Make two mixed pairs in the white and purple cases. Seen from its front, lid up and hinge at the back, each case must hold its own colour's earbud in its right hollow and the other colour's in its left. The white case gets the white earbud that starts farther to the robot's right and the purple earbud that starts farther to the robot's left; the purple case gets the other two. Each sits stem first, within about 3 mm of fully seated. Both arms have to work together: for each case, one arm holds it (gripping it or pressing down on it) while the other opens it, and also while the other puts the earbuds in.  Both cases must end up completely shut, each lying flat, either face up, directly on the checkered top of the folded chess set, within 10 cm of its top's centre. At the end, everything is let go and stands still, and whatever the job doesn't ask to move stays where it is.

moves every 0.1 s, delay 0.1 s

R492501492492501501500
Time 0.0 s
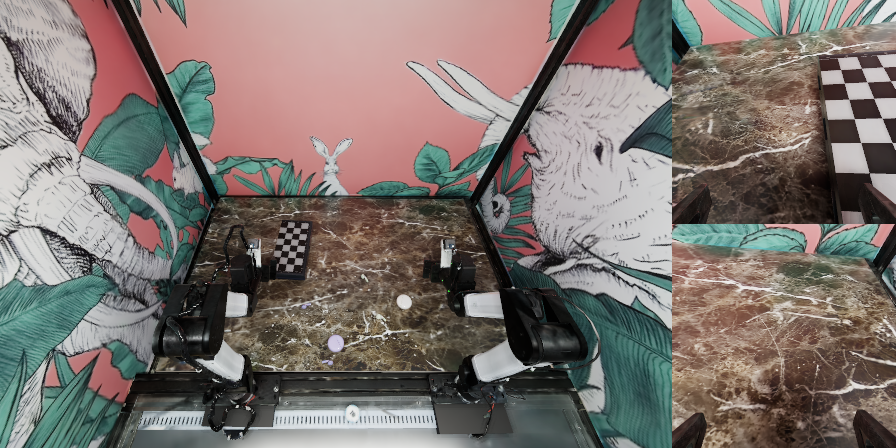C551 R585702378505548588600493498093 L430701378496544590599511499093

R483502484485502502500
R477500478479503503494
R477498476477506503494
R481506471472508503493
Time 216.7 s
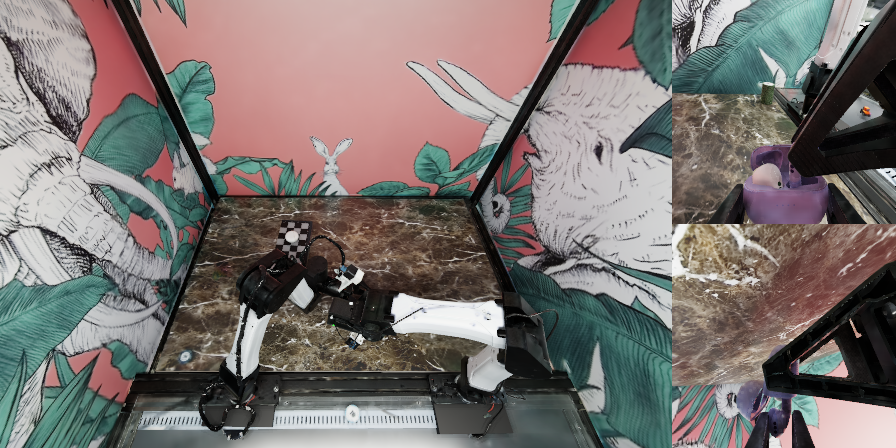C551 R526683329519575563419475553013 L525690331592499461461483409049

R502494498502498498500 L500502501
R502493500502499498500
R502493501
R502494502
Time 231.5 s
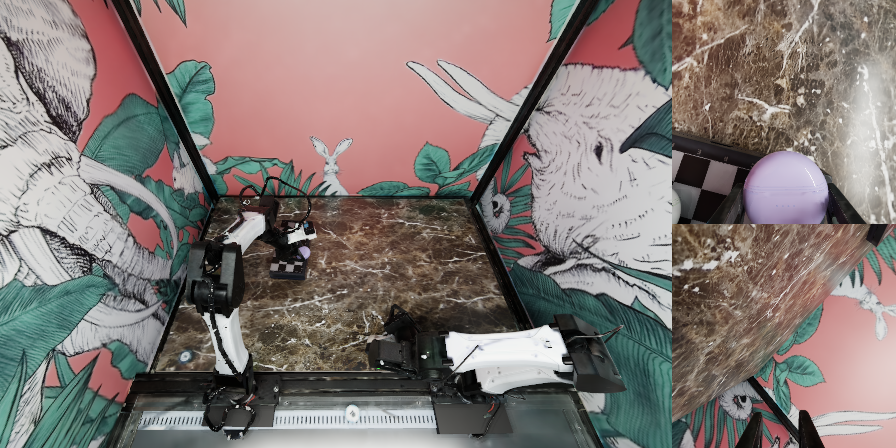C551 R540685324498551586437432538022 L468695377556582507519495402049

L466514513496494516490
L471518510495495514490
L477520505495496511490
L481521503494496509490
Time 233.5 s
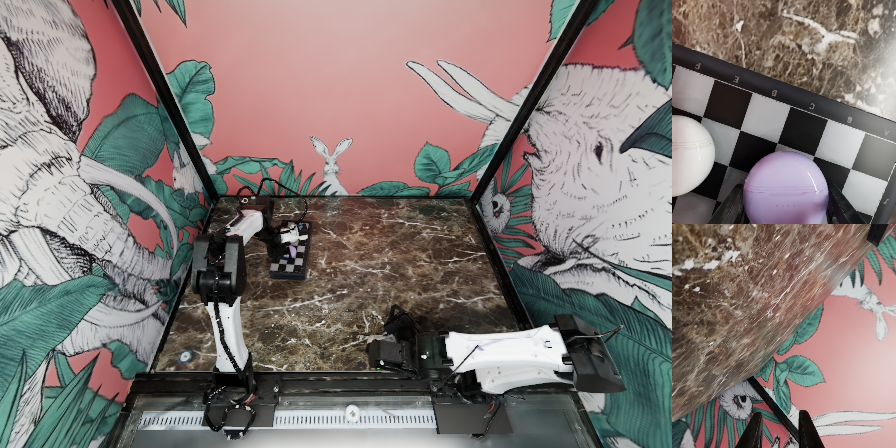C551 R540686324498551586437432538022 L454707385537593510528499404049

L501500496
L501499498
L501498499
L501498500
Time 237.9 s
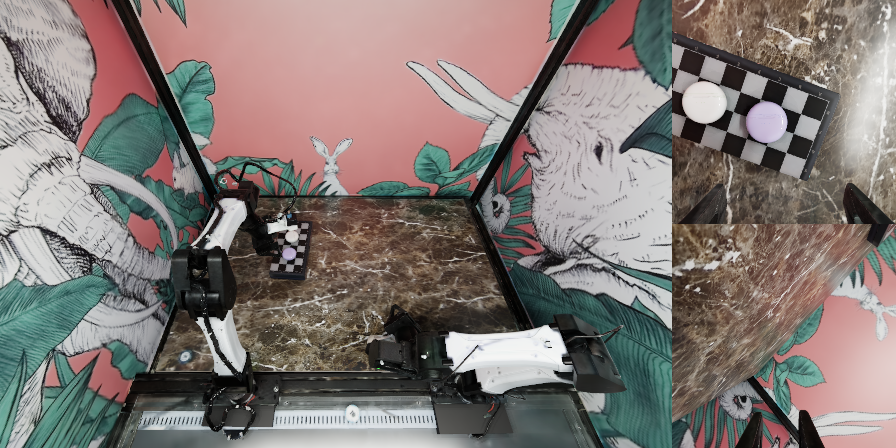C551 R540686324498551586437432539022 L449684377536593509528498404073

hold
hold
hold
hold
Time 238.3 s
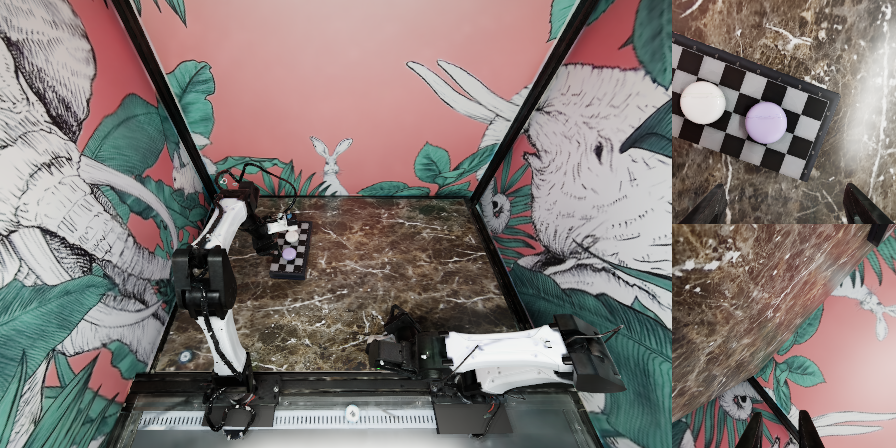C551 R540686324498551586437432539022 L449684377537593509528498404073

hold
hold
hold
hold
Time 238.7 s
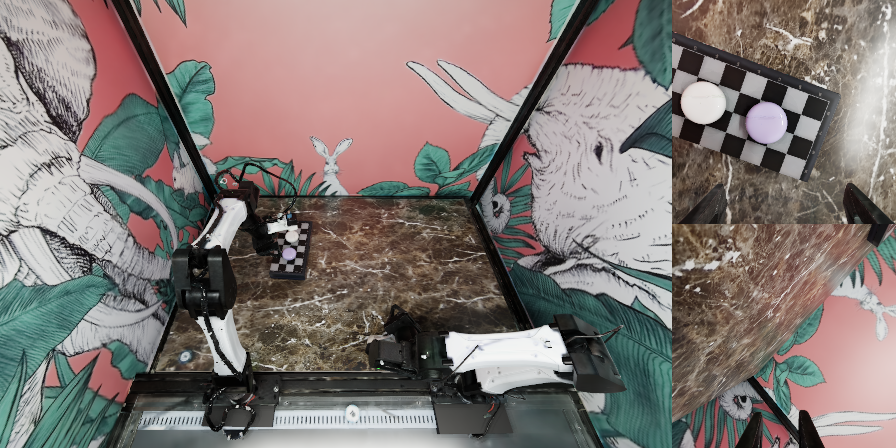C551 R540686324498551586437432539022 L449684377537593509528498404073

hold
hold
hold
hold
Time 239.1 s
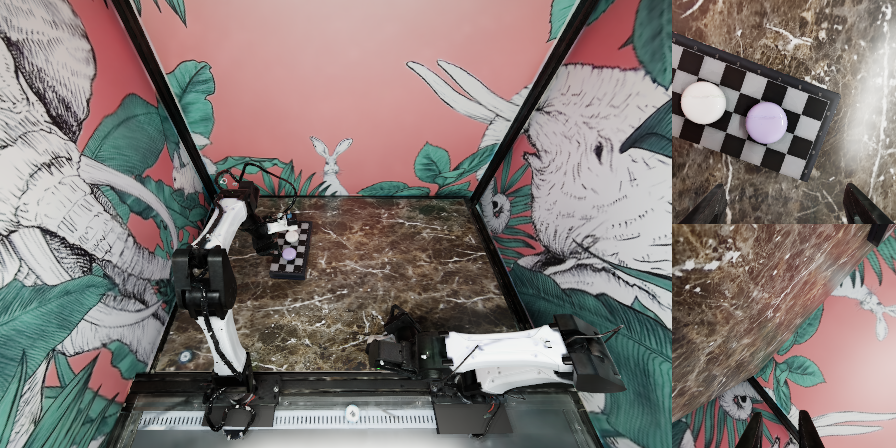C551 R540686324498551586437432539022 L449684377537593509528498404073

hold
hold
hold
hold
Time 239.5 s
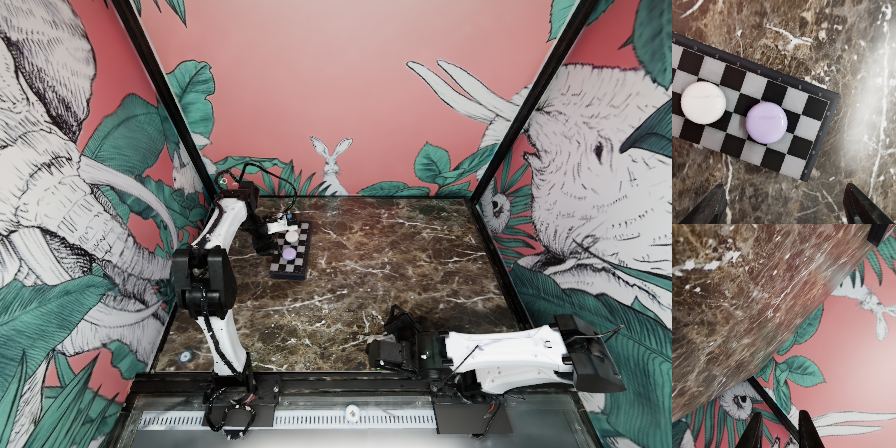C551 R540686324498551586437432539022 L449684377537593509528498404073

done
